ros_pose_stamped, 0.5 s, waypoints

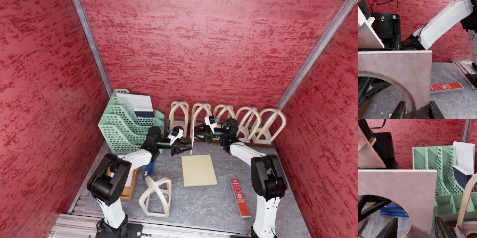R 439 -10 244, -2 100 0, 100 2 -3, 40. L 346 16 244, 1 -100 1, -100 -1 1, 24. Camera -78 53 872, 69 4 -72, 9 -100 3
right_pose: {position: {x: 0.4388, y: -0.0097, z: 0.2438}, orientation: {x: -0.503, y: -0.497, z: -0.488, w: 0.512}}
right_gripper: {position: 0.0399}
left_pose: {position: {x: 0.3463, y: 0.0162, z: 0.2443}, orientation: {x: 0.502, y: -0.494, z: 0.501, w: 0.504}}
left_gripper: {position: 0.0244}

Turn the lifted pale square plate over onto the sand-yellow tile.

right_pose: {position: {x: 0.4424, y: -0.0050, z: 0.2410}, orientation: {x: -0.511, y: -0.492, z: -0.491, w: 0.507}}
right_gripper: {position: 0.0401}
left_pose: {position: {x: 0.3468, y: 0.0161, z: 0.2443}, orientation: {x: 0.503, y: -0.493, z: 0.500, w: 0.503}}
left_gripper: {position: 0.0000}
